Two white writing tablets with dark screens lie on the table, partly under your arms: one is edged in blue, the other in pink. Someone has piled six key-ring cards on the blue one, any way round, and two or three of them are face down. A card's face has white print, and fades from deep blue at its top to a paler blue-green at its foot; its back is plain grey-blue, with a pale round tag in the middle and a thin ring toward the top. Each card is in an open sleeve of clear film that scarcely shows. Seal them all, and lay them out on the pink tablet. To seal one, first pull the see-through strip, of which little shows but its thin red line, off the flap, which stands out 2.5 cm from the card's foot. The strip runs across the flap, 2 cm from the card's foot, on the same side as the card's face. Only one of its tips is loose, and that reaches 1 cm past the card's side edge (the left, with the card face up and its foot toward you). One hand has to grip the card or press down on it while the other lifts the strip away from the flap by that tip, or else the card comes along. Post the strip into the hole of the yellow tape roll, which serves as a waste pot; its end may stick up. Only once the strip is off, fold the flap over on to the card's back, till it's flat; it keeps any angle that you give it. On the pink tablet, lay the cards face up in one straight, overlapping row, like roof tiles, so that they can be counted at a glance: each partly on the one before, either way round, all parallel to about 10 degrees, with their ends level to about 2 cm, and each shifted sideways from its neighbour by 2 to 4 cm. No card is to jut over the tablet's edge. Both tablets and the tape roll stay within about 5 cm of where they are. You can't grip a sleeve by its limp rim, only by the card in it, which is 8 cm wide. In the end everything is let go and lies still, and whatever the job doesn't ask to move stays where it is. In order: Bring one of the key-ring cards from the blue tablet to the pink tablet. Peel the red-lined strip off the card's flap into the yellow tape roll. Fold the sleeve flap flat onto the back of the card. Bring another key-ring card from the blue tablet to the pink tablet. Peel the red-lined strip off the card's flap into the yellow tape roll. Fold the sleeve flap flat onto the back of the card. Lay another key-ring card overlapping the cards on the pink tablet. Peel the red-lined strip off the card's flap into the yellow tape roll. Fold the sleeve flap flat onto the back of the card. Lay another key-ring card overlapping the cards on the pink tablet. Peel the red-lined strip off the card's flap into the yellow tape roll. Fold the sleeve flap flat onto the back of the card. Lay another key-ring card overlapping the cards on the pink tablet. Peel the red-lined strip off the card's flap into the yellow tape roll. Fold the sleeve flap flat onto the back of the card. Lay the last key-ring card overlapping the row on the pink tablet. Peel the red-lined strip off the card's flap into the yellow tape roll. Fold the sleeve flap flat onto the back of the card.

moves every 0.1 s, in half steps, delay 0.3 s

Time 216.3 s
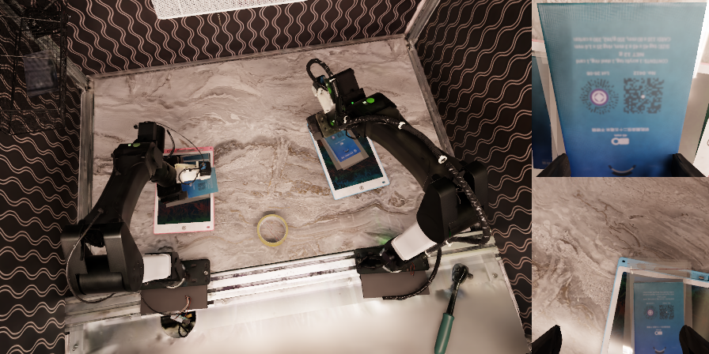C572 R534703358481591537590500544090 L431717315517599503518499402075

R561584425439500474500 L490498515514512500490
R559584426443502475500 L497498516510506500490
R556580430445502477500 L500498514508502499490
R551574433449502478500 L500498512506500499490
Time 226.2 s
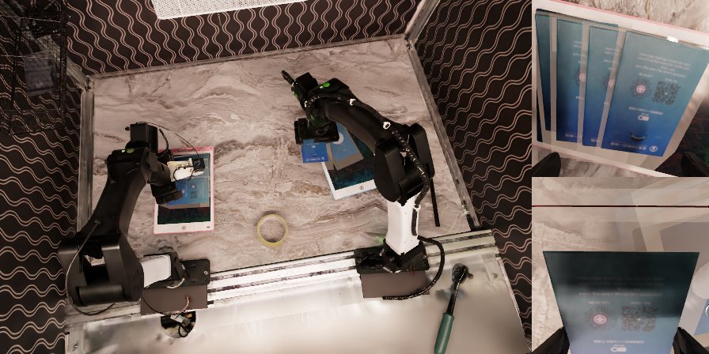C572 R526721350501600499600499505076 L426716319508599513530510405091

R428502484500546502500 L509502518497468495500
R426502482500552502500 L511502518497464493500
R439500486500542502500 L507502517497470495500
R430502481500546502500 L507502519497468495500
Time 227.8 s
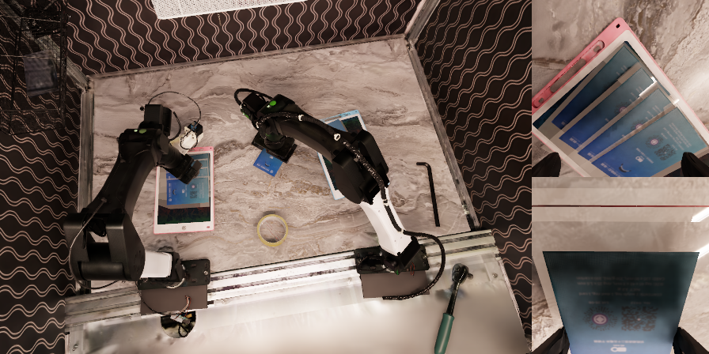C572 R497728344500600499586500449079 L433713331509599514582501443091

R490502496 L497508506
R495502495 L497508506
R511474496502498500500 L497508506
R525446496504492501500 L497504504
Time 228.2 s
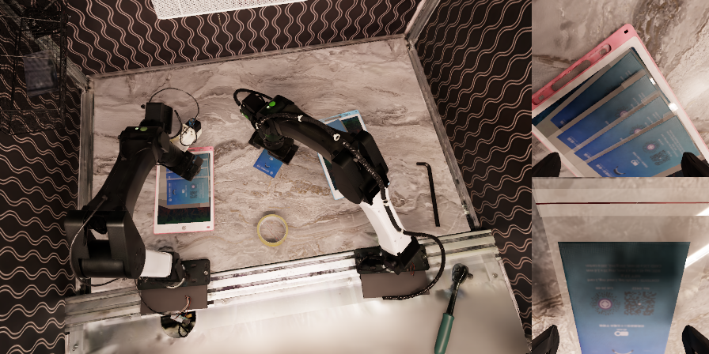C572 R497728344499600500586500449092 L433713331509599514586499449091

R533418497508488501500 L497500504
R553402498514480502500
R571404499520472503500
R587420500520466499500
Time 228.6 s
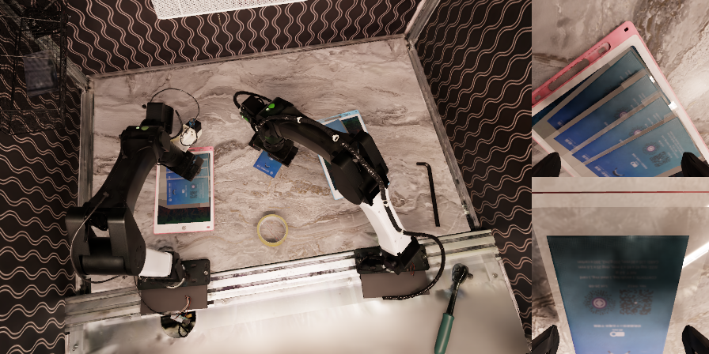C572 R497728342500600499586499449092 L433714331509599513586499449091

R587430510524466500500 L530502505
R582436517526464502500 L560502506
R578436517526462502500 L584504508
R556446519522470502500 L562502506
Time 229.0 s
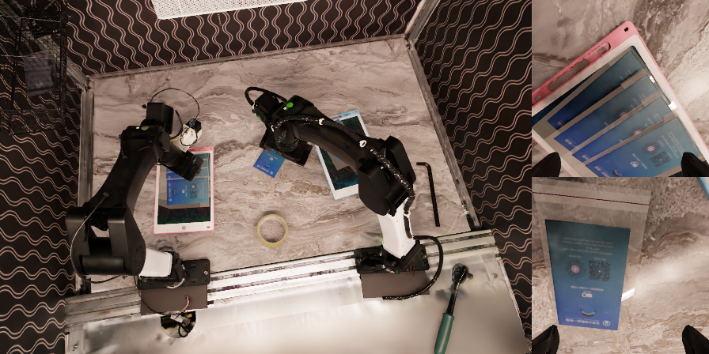C572 R507717338498600503591503459092 L433714331509599513586499449091

R552448519524470502495 L557502509502494502500
R556450515524468500495 L561502510502492502500
R571448510524466500494 L579504513502494502500
R556448515522472502500 L562504508502494500500
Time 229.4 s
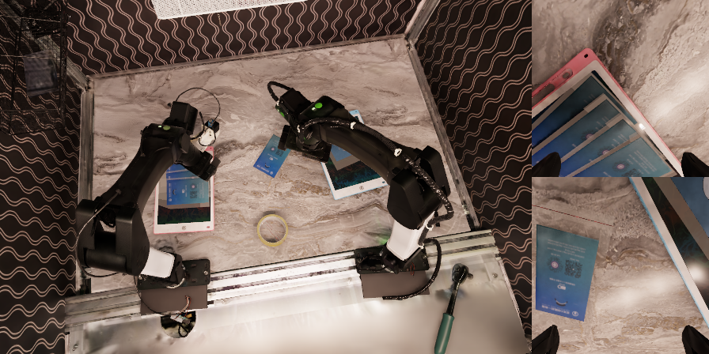C572 R518710338496599511596507473091 L445714331510599512584498446091

R542456517522472502494 L557504509502492500500
R528466517522468500494 L562502508502492502500
R530474513525464498494 L577502513504492503500
R524472514522472500494 L562504506
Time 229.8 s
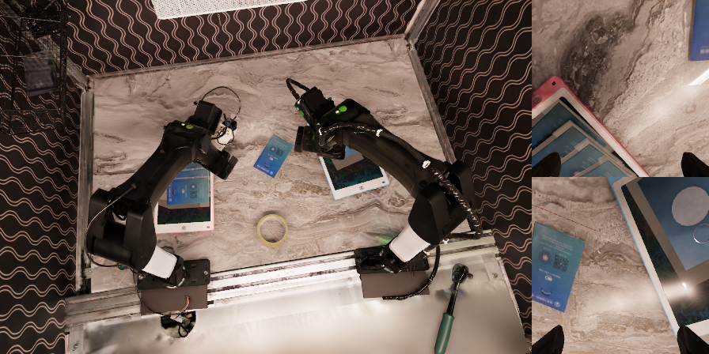C572 R526705337494598517599509485083 L457715332510599512584498446091

R517470519524472502494 L558504505502494502500
R509472522526472502494 L560504508502492502500
R507478519526470502494 L569504511502494502500
R507478519522476502494 L559506501
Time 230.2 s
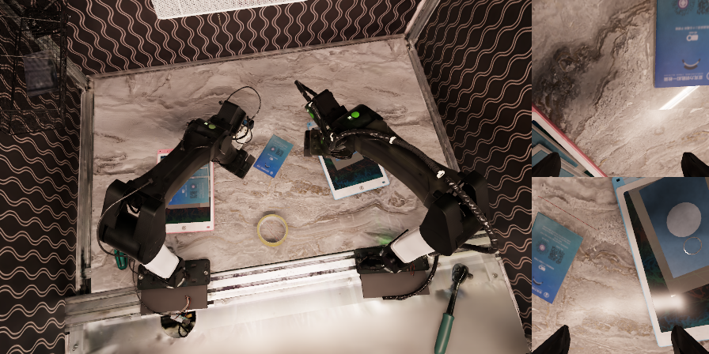C572 R530703336491597521600509500075 L469715333510599512584498446091

R504476523522478504494 L545506499499494504500
R502476523522480504494 L534504502499494504500
R503478519520480503494 L532502503499494504500
R501476518518482503494 L531504499
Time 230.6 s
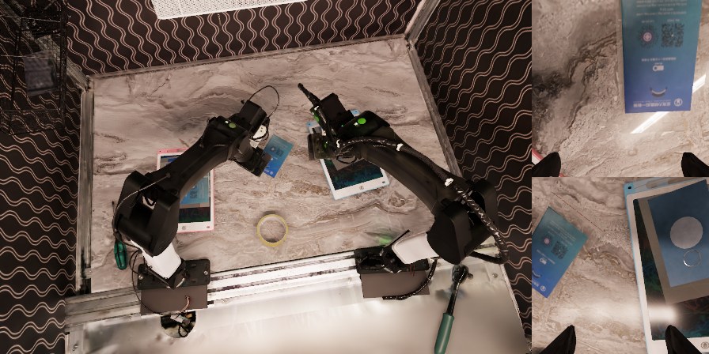C572 R531703336488596526599509512066 L480716335511599513585498447091

R501476520517484505494 L523506496
R501478518515488505500 L515506496499498506500
R502478514513490504500 L511506496499498506500
R500476514513490504500 L511506498
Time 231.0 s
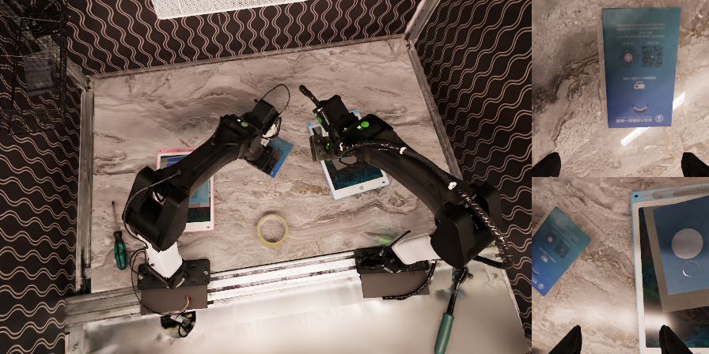C572 R531703337486595529598508521057 L486715336511598514586498448091

R500476514513490504500 L512506498
R500478514513490504500 L512506498
R500478514513492506500 L507504497
R500478514519480505495 L501504496
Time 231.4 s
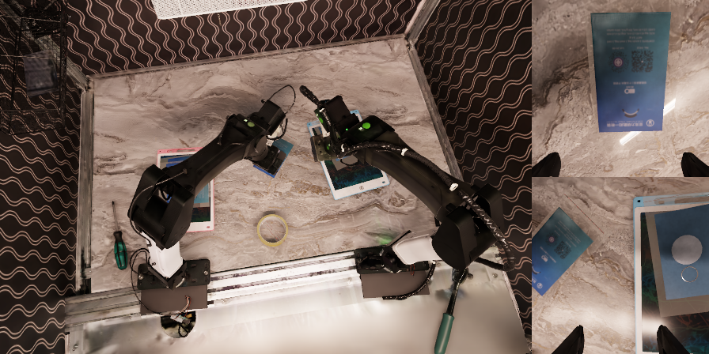C572 R531703337485594531597507525055 L489716336510599514586498449091

R499476516527468506495 L494504497
R499476516531456507494 L494504497
R495472519535450508494 L494506497
R490470523537446508494 L496504497
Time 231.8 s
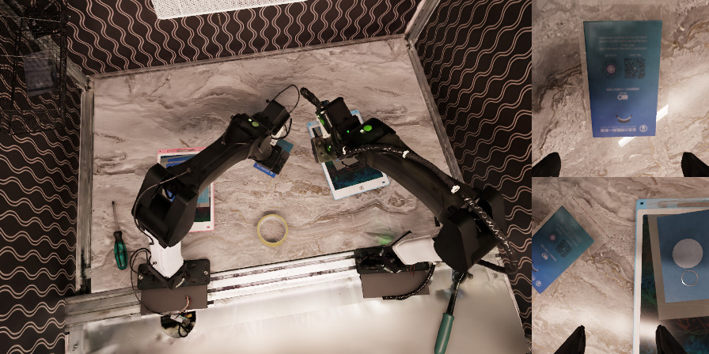C572 R531703337483593532595507530052 L491716336511598514586498449091

R488470522539444508494 L498504498
R488468522533458507494
R486468522527472506494
R486468522521484507494
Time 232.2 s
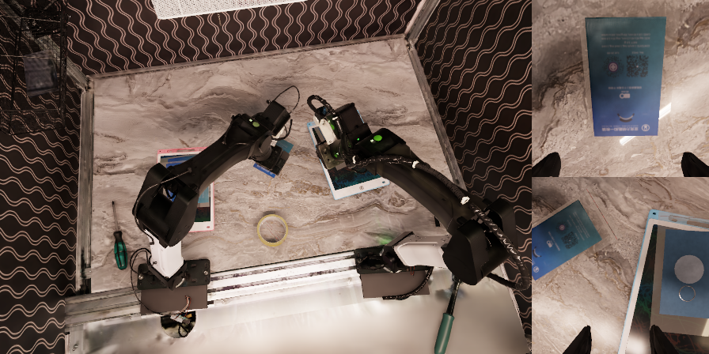C572 R532704336475589537587504550043 L491716336509599514586499449091

R491472519515490507494
R493474515513492506494
R496474513511494506494
R496476512509496506495
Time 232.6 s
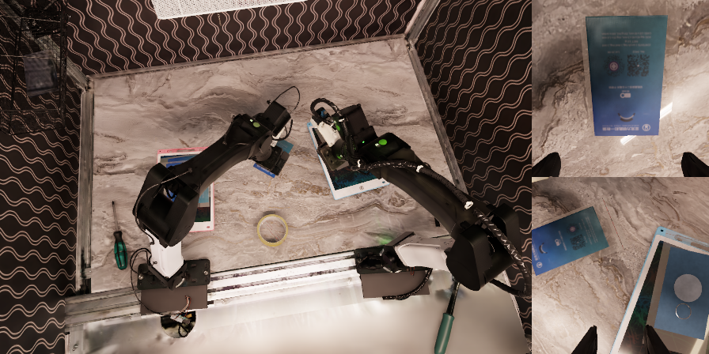C572 R532703338469586540580501560034 L490716336508599514586500449091

R498484510508498503500
R497490506
R499496504
hold
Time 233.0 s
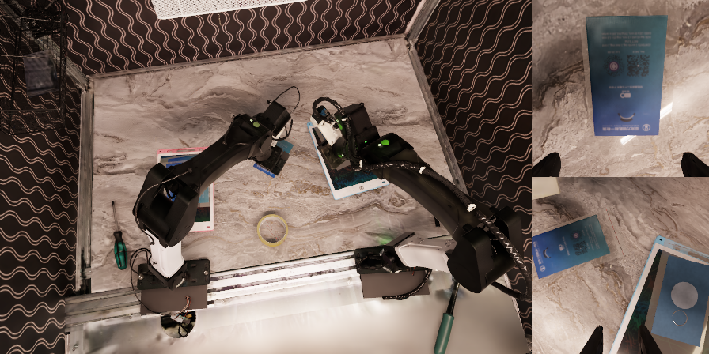C572 R531701339466584542578500563027 L490716336508599514586500449091

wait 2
L506524503
L511542506500498500500
L515556507
L512546504
L506540503
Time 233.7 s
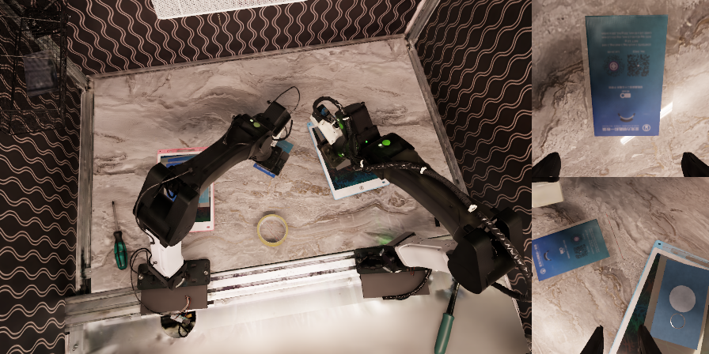C572 R531701339466583543578499563026 L491717336508599514586500449091

L503532505
L503532505
L502534502
L500530500
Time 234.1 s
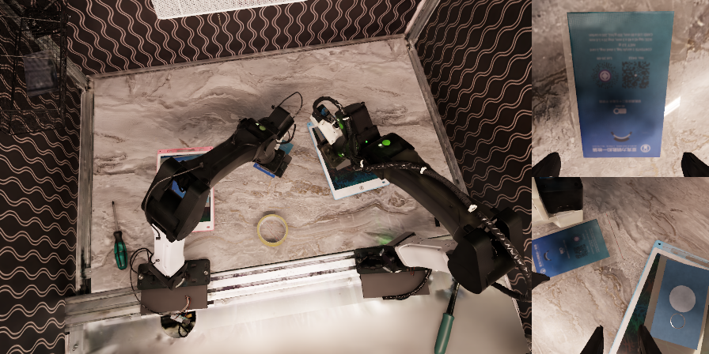C572 R531701339466583543578499563026 L493724336508599513586500449091

L498528500
L498526500
L496528499
L496526499
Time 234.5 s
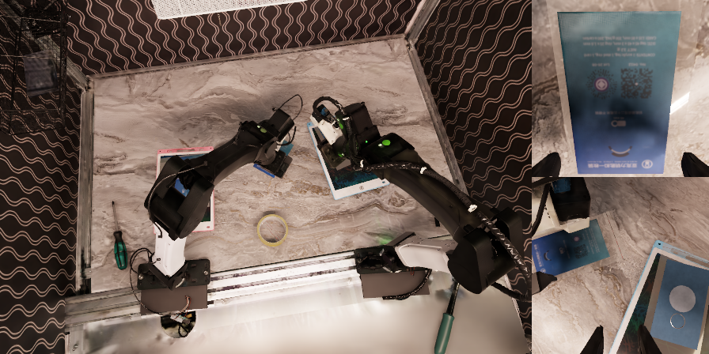C572 R531701339466583543578499563026 L493727337508599513586500450091

L496520497
L496514499
L496512497
L494512497
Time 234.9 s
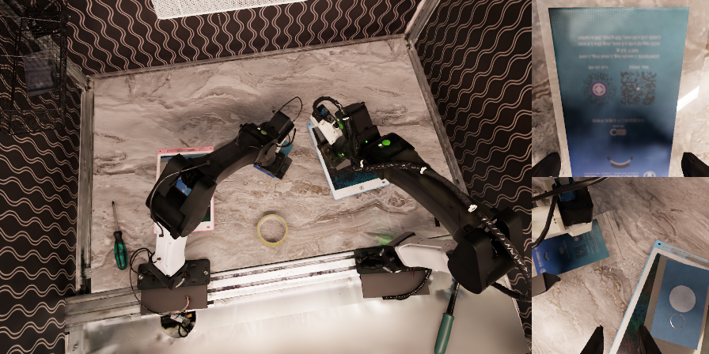C572 R531701339466583543578499563026 L493730337508599513586500450091

L494512497
L494508497
L498504500
L498504500
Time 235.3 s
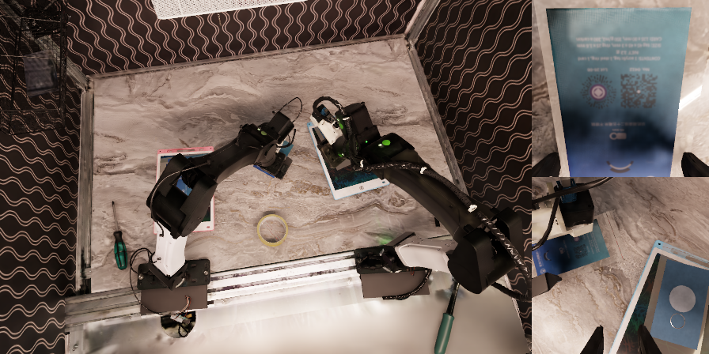C572 R531701339466583543578499563026 L493731337508599514586500450091

L498504498
L498504498
L496504497
L496504497
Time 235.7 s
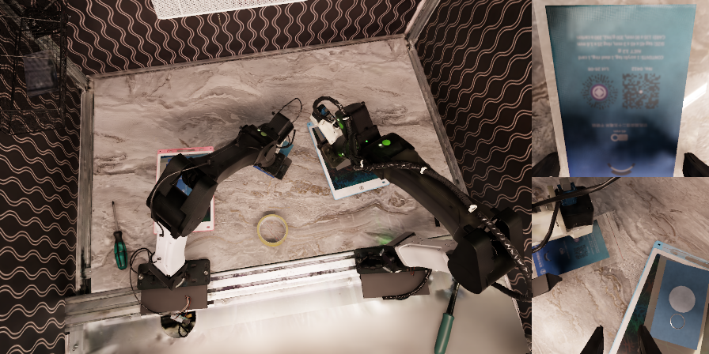C572 R531700339465583543578499563026 L493731337508599514586500450091

L496504497
L497504495
L496504497
L496504497
L496504497498498500470
L496504497498498500470
L497504495496498501483
L497504493496500501487
L497504493496500501487
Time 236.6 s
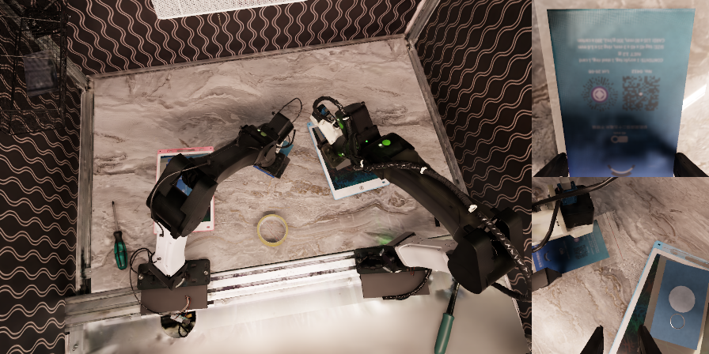C572 R531700339465583543578499563026 L493731338509599515587500450077

L497502495498500502487
L499502496
L499502496
L499502496
L498502498
L498502498
L498502498
L498502498
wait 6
L498476498
L498452498
R477502502 L488426498495506495490
R454504507 L483406503492512487490
R434508509 L476408508492520476490
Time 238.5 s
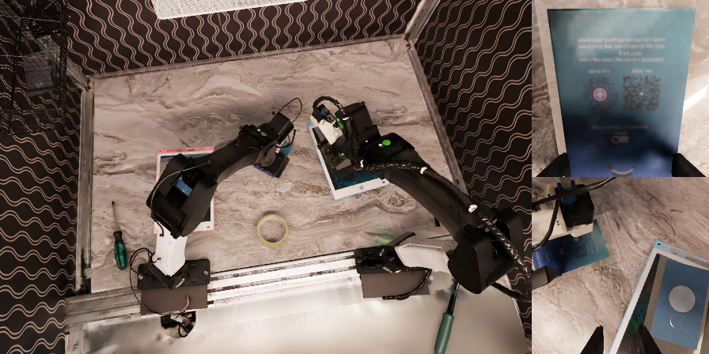C572 R531700339466583543578499563026 L493731337508599514587500450075

R421520509 L467410517491526466490
R423524512 L469416519493532458490
R429520515 L475422518495534457490
R447514514 L495430515502530464490
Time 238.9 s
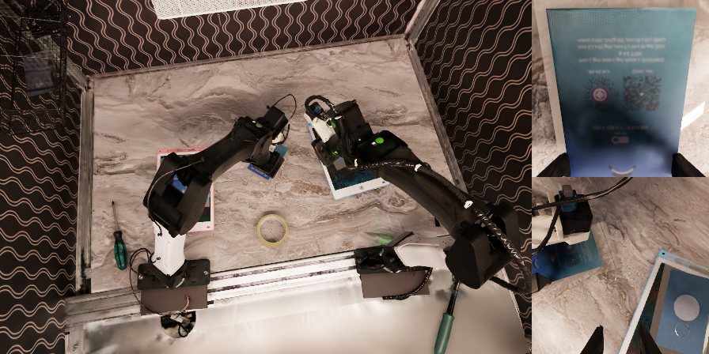C572 R525699340465583544577499563026 L488727334508600502585494448075

R452514510 L501432516506530464490
R456514509 L505432519508528465490
R452516508 L503436521508526465490
R456518507 L498440526509522469490
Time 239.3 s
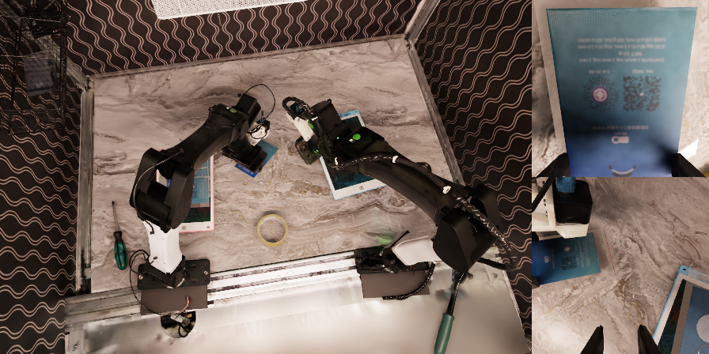C572 R516701342465583543577499563026 L479724334519597488579478443075

R471518503 L498446524508520473490
R482516501 L503452521508520475490
R488514500 L501458520508518475490
R488514500 L497464518506516477490
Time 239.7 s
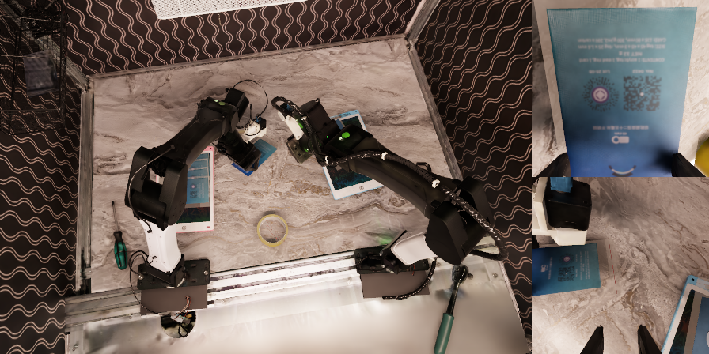C572 R510701343465583544578499563026 L477720334528594482571467438075

R486514500 L495464519506516477490
R486514500 L499464520507516479490
R488512500 L505464521511512482490
R492508501 L509466520513510484490
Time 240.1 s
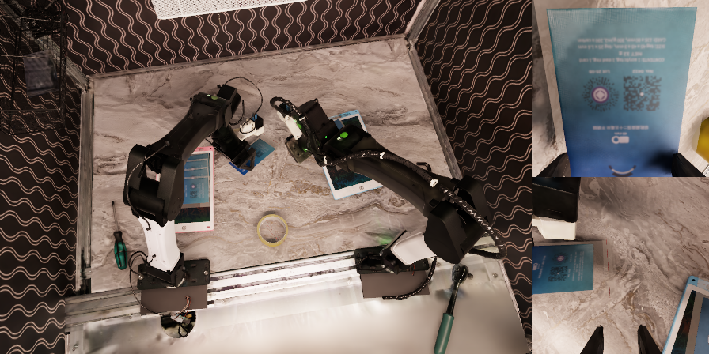C572 R510701343466583544578499562026 L475719334532592476565460436075

R498502502 L513466520514506486490
L513468522514504486490
L512468524514504486490
L512468524516504486490
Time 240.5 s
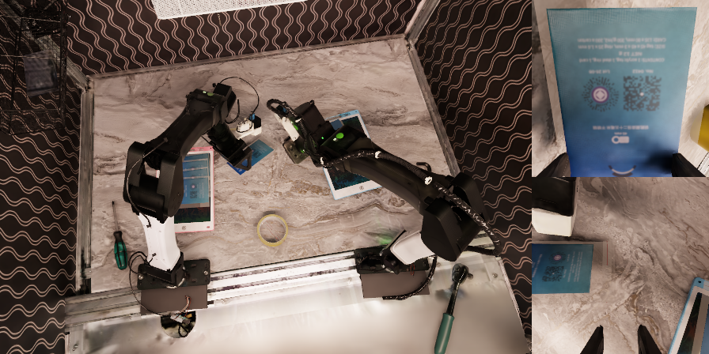C572 R509703343466583543578499563026 L473718334534590473561457434075

L509472522514502488490
L505478517511502492490
L506478515511500496490
L504480511511500498490
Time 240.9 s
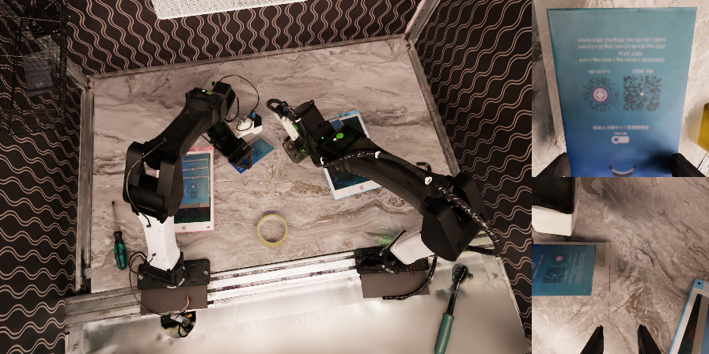C572 R508703343466583544578499563026 L474717335537589474559456433075

L503486507507500497490
L502492502
hold
L500504500
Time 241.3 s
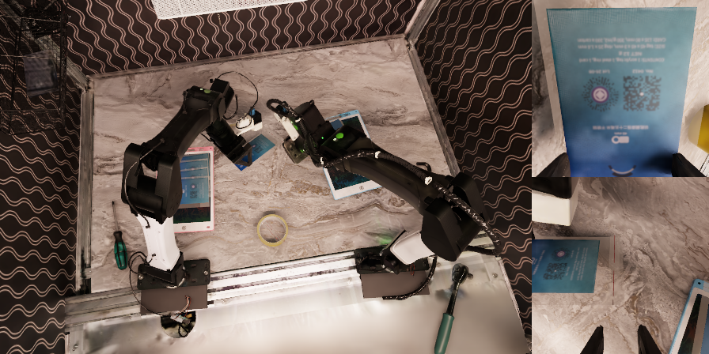C572 R508703343466583544578499563026 L475715336539589477558457431075

L498504500
L498504500
L498504500
L498504500
L500504500
L498504498
L498506498
L498506498
L498506498
R493512505 L498506498
R486520510 L498506498
R481524515 L498506498
R479522515502500498500 L500506498
R479510515 L500504498
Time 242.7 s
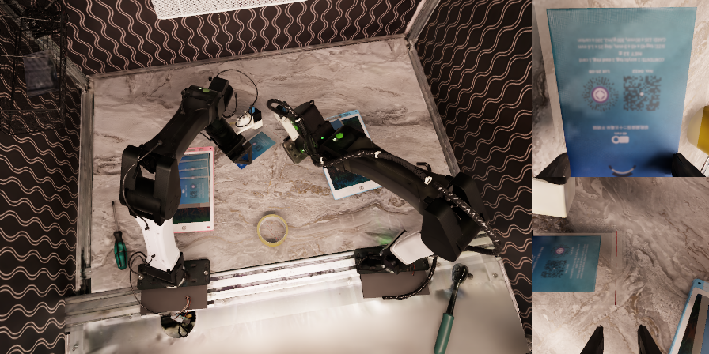C572 R508703343466583544578499563026 L475714337540589478557457430075

R479502517508500503500 L500504498
R483502517506502503500
R485506518506502503500
R485510516
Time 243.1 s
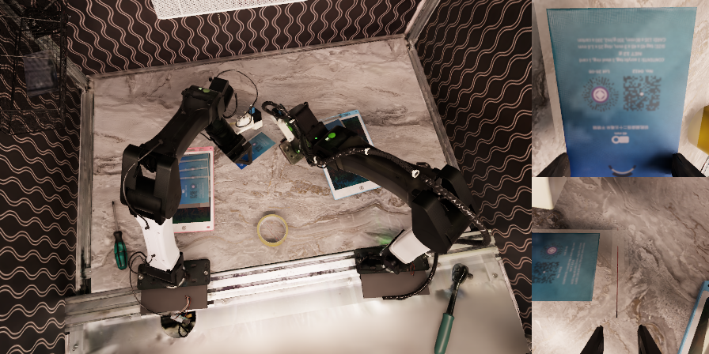C572 R507708344468585542578498563026 L475714337540589478557457430075

R488506512
R490502511
R491498507
R493498505
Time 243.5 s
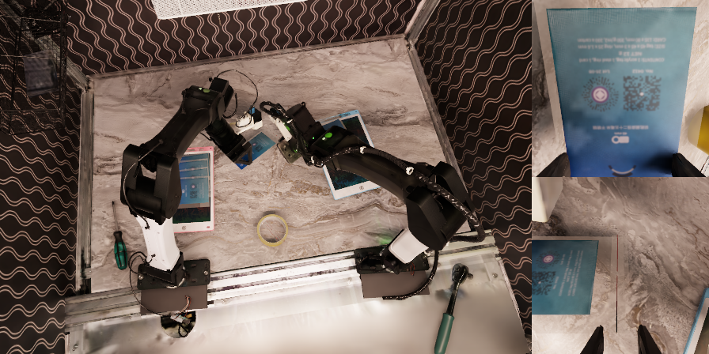C572 R505710346468584543578498563026 L475714337540589478557457430075

R493500505
R493500505
R493500503
R495498503
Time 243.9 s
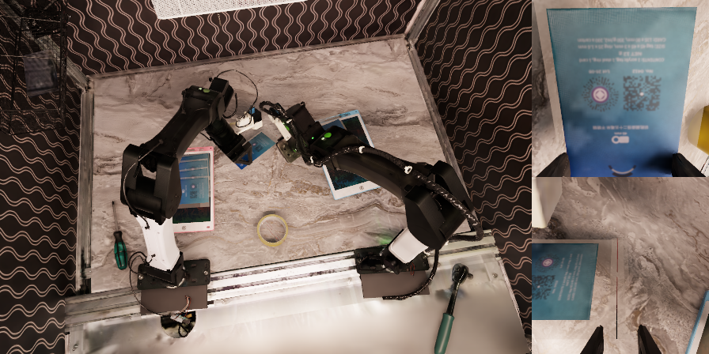C572 R505710347467583544578498563026 L475714337540589478557457430075

R497496504
R500496502
hold
hold
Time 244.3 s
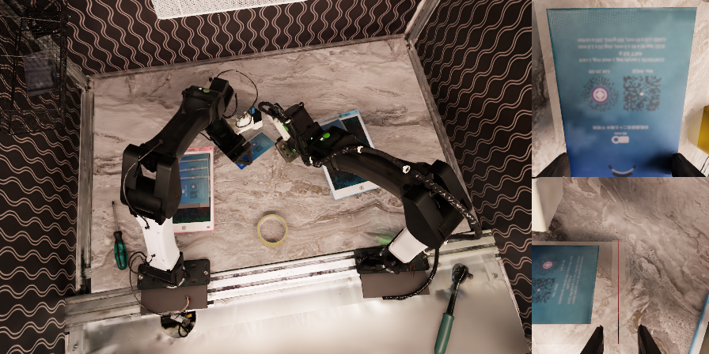C572 R504710347467583545578498562026 L475714337540589478557457430075

hold
R502502500498500500495
R502502500498500500495
R500500500500500500490
R500502500498500500490
R502502498498500500491
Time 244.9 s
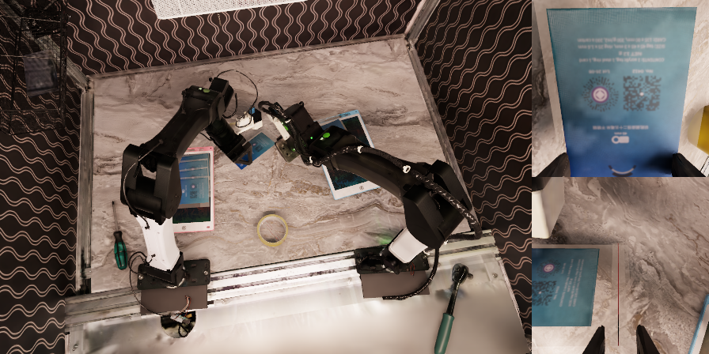C572 R504710347467583545578498562023 L475714337540589478557457430075

R502502498498500500493
R502502498500500500495
hold
R504502501
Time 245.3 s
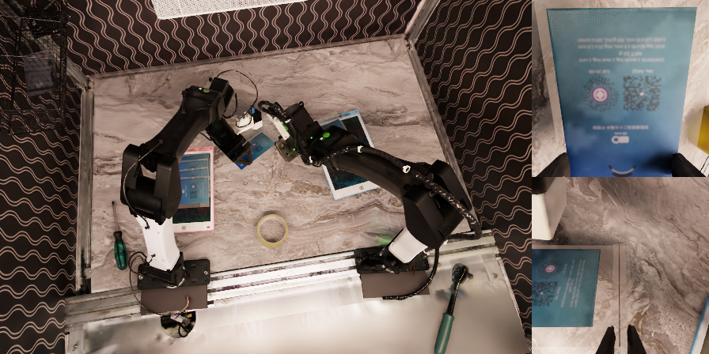C572 R504710347466583545578498562010 L475714337540589478557457430075

hold
R502502498500500500505
hold
hold
hold
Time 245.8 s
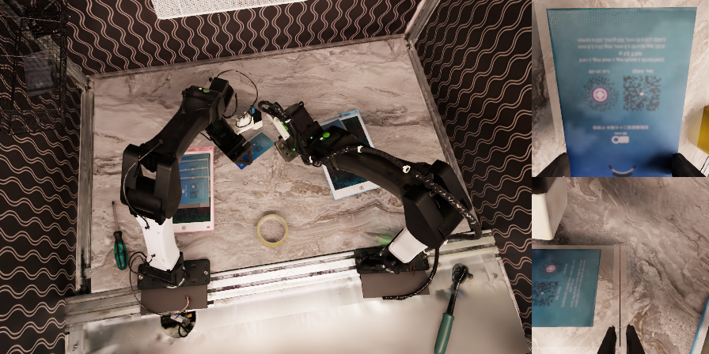C572 R504710347466583545578498563010 L475714337540589478557457430075

hold
R502492514501502506500
R501482531502504514500
R501474541500510526500
R504468551500516536500
R512468551494520538500 L499500496
R521472548488522535500 L495500493
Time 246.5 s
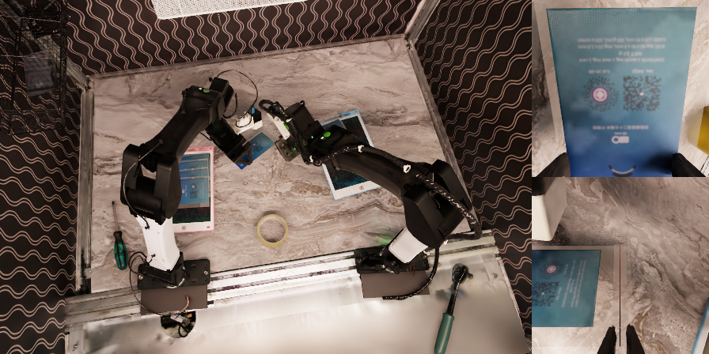C572 R504709348464582544578501562010 L475714337540589478558457431075

R527468545487520528500 L491502492
R529462547490520525500 L490502488497502506490
R534430528503512509500 L488502486497502508490
R539398508515504494500 L488502486497504508490
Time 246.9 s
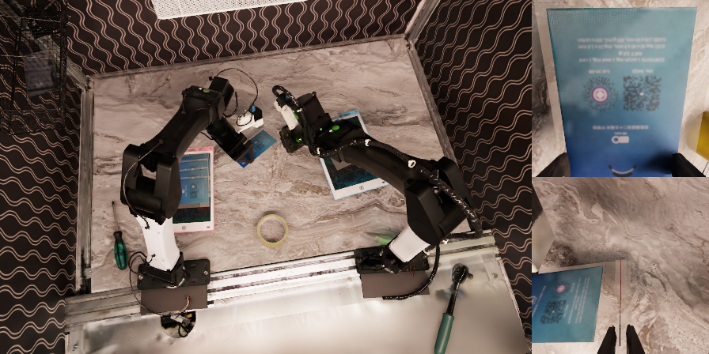C572 R504707352453578541581519556010 L476714338542588480557457430075

R531398481520500489500 L486502486495502507490
R523400461524498488500 L484502487495502507490
R511430435517496484500 L496500501
R501474441506494487500 L509498520507496493490
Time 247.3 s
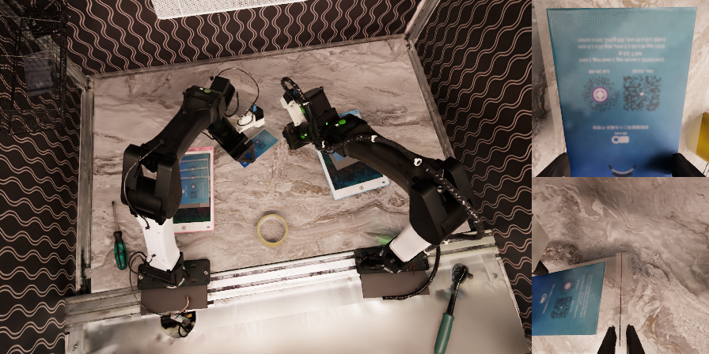C572 R506704351451579537582527551010 L476714337541589479556457430075

R499500429499494484500 L514498525510494491490
R504508424496498485500 L515498523510496491490
R499500409496498485500 L515496521508496491490
R498490427499498492500 L512496514505496493490
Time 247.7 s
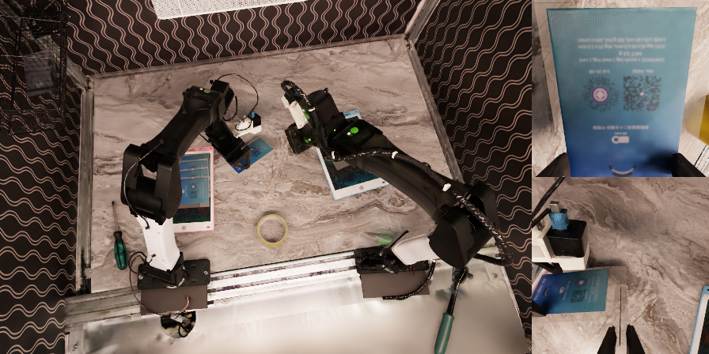C572 R507692344453577544582519555010 L473715334535590474558457431075

R501488431499500492500 L511494508503496494490
R503496430498502489500 L508496503
R500498411498500488500 L504496501
R501496429498500489500 L502496498
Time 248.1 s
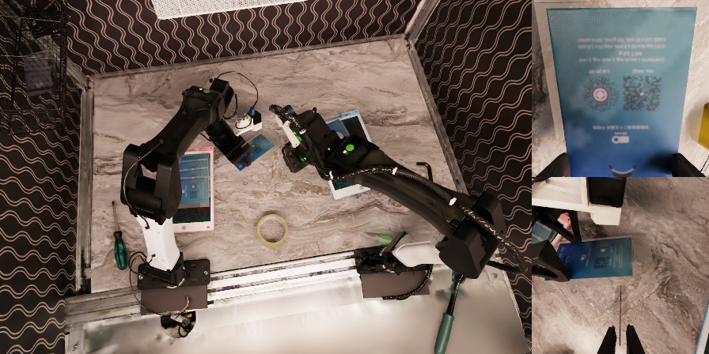C572 R505693332457580541581514557010 L474715336538590477557458430075

R507496432498502489500 L500496498
R507496432500504490500 L500498498
R502496415500502488500 L498498498
R503494432499500492500
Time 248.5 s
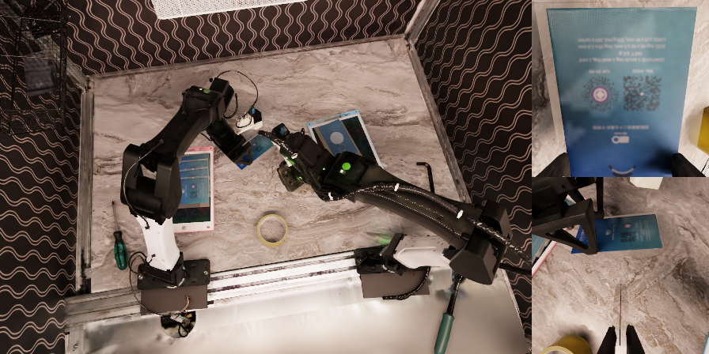C572 R503693320459582539579511560010 L475715337539589478558457430075

R508494437500504490500
R509494435500504490500
R503490419500502488500
R502486438499502492500
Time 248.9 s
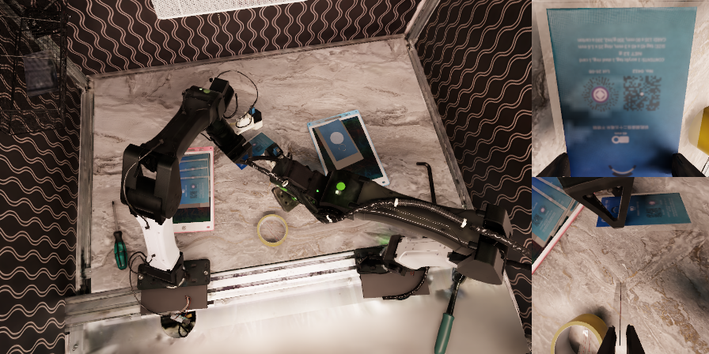C572 R500693308462584538578508562010 L475715337539589478558457430075

R503482444501506492500
R502484439501506492500
R496488422502502488500
R499494441500502490500
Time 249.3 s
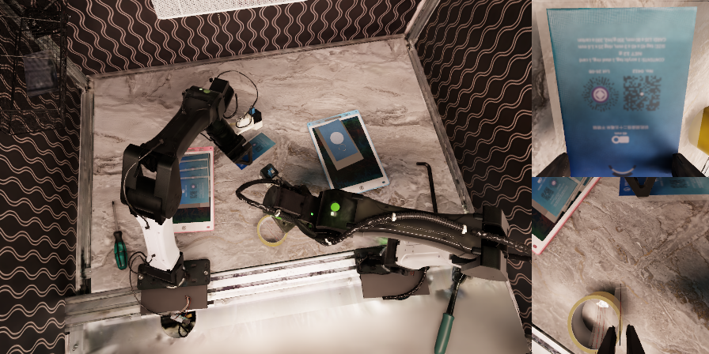C572 R500693296465587536577505563010 L475715337539589478558457430075

R501514454502506490500
R501532454502506488500
R499534457504504490500
R500550474502502490500
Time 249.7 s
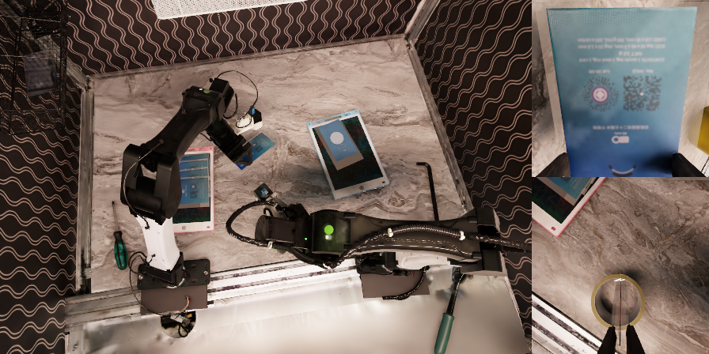C572 R497692285467588534576503565010 L475715337539589478558457431075

R504554501503506494500
R502556511505506497500
R498542512
R492530513
